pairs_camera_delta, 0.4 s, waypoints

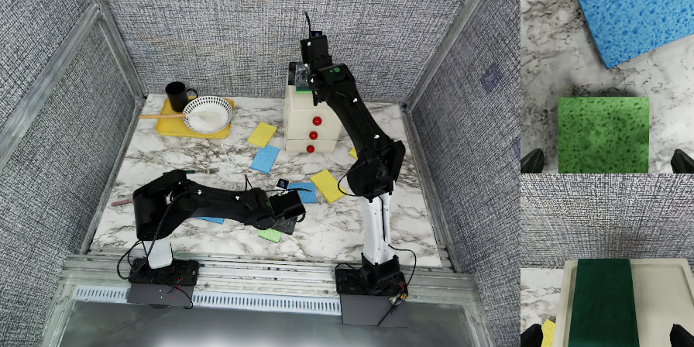R 156 -318 915, 3 -40 92, 100 4 -2, 91. L 50 141 930, 18 15 97, 93 28 -21, 92. Camera 900, 0 -54 -84

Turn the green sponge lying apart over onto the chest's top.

R: position x=+0 y=+3 z=-13 rotation rx=-1.7 ry=+0.2 rz=-0.4 grip=+1 | L: position x=-1 y=+9 z=+19 rotation rx=-1.2 ry=-1.6 rz=+0.2 grip=+1
